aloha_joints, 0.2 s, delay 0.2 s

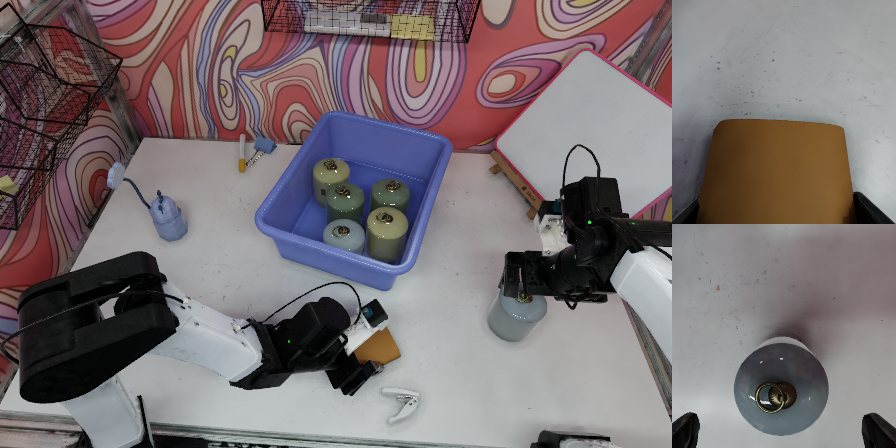R joints 1 69 57 -57 0 0, 264 -304 140, 36 0 -93, -1 -100 0, 93. L joints -60 99 32 25 0 0, 195 -38 13, 38 -65 -66, -86 -50 0, 74. Camera -123 -3 736, 64 4 -77, 6 -100 0
[-1.054, 1.720, 0.557, 0.444, -0.006, 0.008, 0.80, 0.009, 1.210, 0.994, -0.998, 0.001, -0.002, 0.99]

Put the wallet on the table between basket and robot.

[-1.070, 1.709, 0.552, 0.427, -0.001, 0.007, 1.00, 0.009, 1.210, 0.994, -0.998, 0.001, -0.002, 1.00]
